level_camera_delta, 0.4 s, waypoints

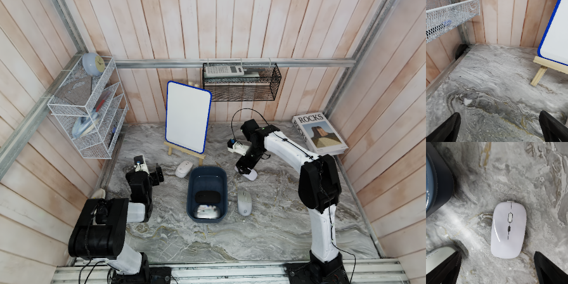R 144 796 518, -18 98 10, 58 2 82, 81. L -290 780 493, -22 32 92, 97 1 23, 90. Camera 881, 0 77 63, 100 0 0

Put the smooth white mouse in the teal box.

R514499508502507500501 L500500500
